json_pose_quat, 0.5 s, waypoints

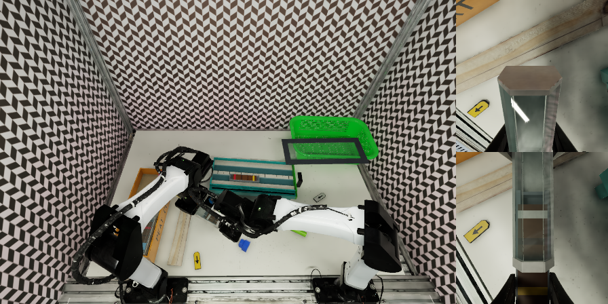R 172 82 133, 24 38 -89, 87 -50 2, 29. L 237 194 127, 2 3 -100, 87 -50 1, 37. Camera -129 80 883, 63 -1 -77, -1 -100 1
{"right": {"position": [0.172, 0.082, 0.133], "rotation": [0.108, -0.841, -0.488, -0.207], "gripper": 0.029}, "left": {"position": [0.237, 0.194, 0.127], "rotation": [0.005, -0.865, -0.501, -0.017], "gripper": 0.037}}

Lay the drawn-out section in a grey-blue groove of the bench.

{"right": {"position": [0.171, 0.082, 0.133], "rotation": [0.110, -0.842, -0.487, -0.203], "gripper": 0.018}, "left": {"position": [0.253, 0.221, 0.127], "rotation": [0.005, -0.866, -0.500, -0.018], "gripper": 0.025}}
